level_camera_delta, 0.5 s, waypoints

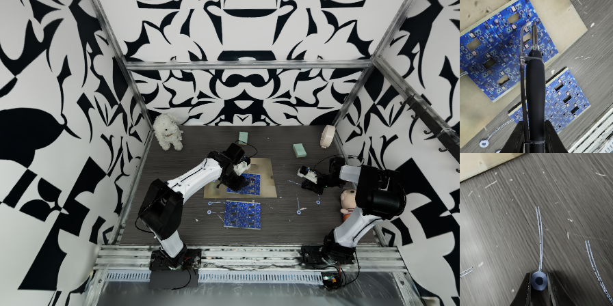R 377 886 458, -52 82 25, 43 0 90, 19. L 35 775 394, 34 94 6, 74 -23 -64, 18. Camera 900, 0 80 60, 100 0 0

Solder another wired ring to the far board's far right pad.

R500500500500500500492 L500500500500500500482
